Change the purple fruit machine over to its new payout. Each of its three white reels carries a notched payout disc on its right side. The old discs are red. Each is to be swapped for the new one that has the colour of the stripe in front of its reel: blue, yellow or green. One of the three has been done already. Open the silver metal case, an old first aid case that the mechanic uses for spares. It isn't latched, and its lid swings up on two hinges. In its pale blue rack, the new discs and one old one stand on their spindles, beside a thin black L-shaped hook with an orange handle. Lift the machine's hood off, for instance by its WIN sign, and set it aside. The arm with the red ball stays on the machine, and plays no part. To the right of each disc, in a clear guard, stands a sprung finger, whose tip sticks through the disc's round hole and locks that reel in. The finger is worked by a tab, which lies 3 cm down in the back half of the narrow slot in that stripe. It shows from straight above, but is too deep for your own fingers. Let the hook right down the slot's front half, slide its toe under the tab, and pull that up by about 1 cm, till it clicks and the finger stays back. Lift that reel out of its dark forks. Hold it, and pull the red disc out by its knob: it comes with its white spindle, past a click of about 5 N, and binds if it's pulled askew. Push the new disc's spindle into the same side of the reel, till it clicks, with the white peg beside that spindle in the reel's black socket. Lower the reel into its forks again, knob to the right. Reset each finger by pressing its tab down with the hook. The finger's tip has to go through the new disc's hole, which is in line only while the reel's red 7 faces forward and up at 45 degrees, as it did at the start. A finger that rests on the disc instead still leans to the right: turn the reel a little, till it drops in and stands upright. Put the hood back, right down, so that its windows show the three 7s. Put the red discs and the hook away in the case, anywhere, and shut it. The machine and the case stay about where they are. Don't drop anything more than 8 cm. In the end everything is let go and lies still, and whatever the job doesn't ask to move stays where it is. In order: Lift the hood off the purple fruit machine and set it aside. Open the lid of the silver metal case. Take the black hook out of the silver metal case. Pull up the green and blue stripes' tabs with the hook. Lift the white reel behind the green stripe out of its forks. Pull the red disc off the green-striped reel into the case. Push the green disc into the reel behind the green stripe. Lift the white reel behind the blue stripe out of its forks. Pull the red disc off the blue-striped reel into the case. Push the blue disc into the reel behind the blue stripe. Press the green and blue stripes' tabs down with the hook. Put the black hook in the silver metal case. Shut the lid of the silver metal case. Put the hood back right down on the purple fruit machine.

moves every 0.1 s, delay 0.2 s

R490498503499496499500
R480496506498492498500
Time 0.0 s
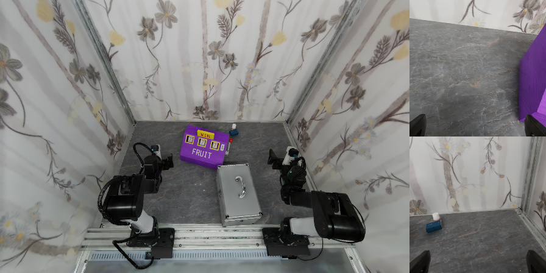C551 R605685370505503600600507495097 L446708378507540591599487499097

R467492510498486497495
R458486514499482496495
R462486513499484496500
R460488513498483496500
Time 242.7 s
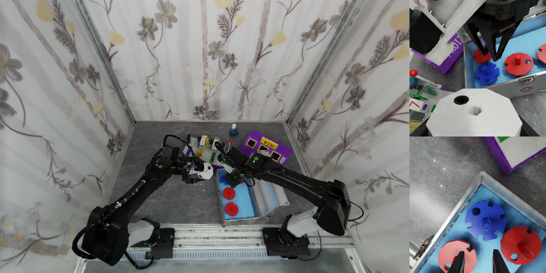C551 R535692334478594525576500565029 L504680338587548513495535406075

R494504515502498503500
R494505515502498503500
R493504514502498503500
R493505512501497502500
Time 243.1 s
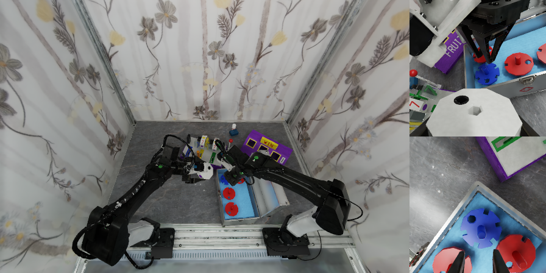C551 R535692338477593528575499566029 L504680338587548513495535406075

R494505510501498502500
R494504508
R494503506
R494503505
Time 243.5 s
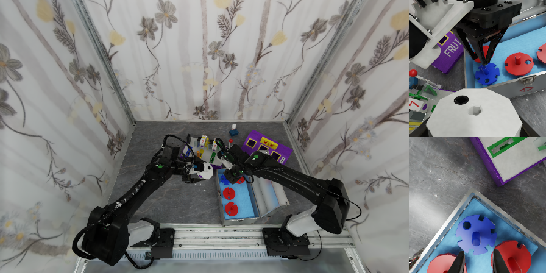C551 R535692340476593529575499566029 L504680338587548513495535406075

R495504504
R495504504
R496503504
R497503503
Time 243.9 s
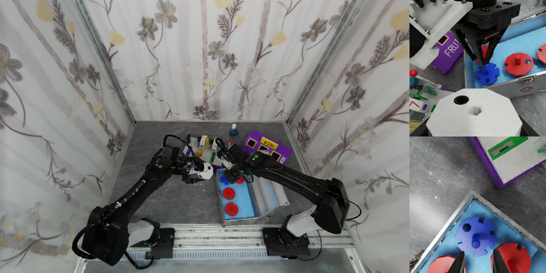C551 R534692340475592529575499566029 L504680338587548513495535406075

R498501501
hold
hold
hold
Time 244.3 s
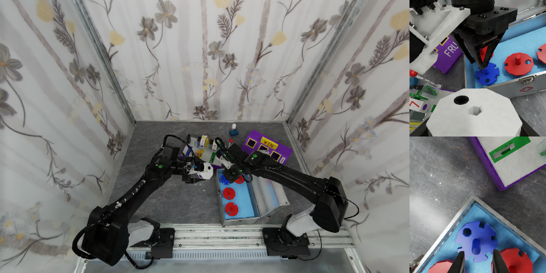C551 R533693341474592529574500567029 L504680338587548513495535406075

hold
R500507499501500501500
R500513499502500502500
R500512498502500502500
R498507500504500503500
R495501502505500505500
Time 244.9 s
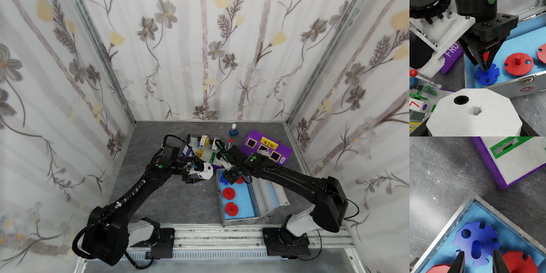C551 R535699340476593527574500567029 L504680338587548513495535406075

R496499503505500504500
R497498502504500504500
R496496503504500504500
R497497502504500503500
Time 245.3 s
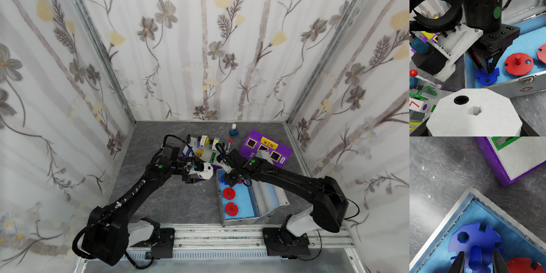C551 R534702340474592529574500567029 L504680338587548513495535406075

R498498501504500503500
R498499501503500503500
R499500500503500502500
hold
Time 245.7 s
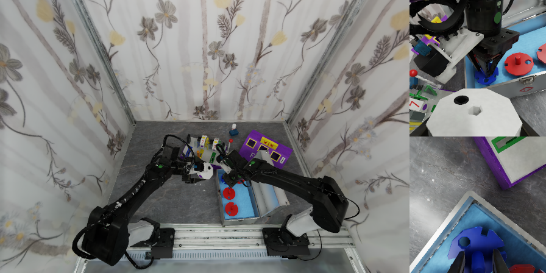C551 R534703341472591531574500567029 L504680338587548513495535406075

hold
R501499497
R502499497
R502499497
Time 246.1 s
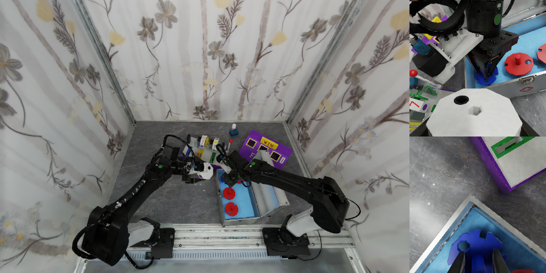C551 R533703342471590532574500567029 L504680338587548513495535406075

R501499497
R501499497
R501499498
hold
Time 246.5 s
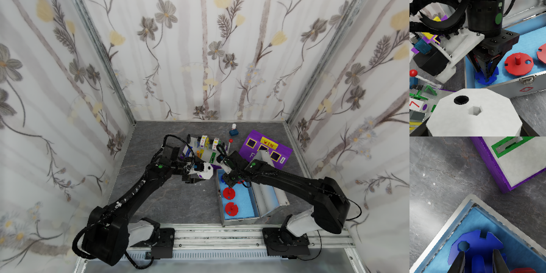C551 R533703341471590532574500567029 L504680338587548513495535406075

hold
hold
hold
hold
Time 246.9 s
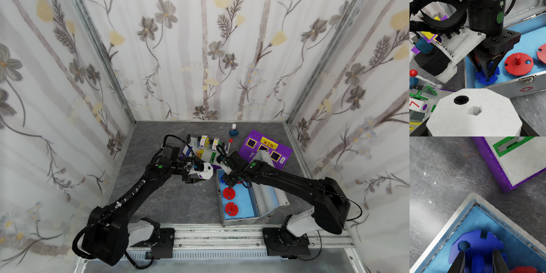C551 R533703341471590532574500567029 L504680338587548513495535406075

hold
hold
R500500501500500500470
R500500501500500500471
R499501500499500500488
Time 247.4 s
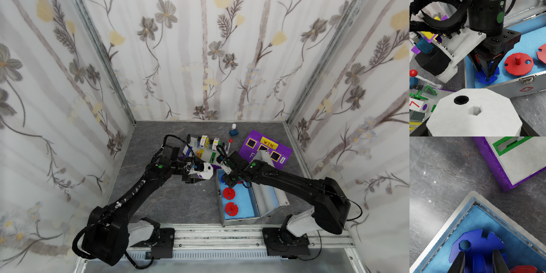C551 R534703341472590532574499567021 L504680338587548513495535406075

R499501500499500500488
R499501500499500500488
R499494500
R500486501
R500479501
R499474501
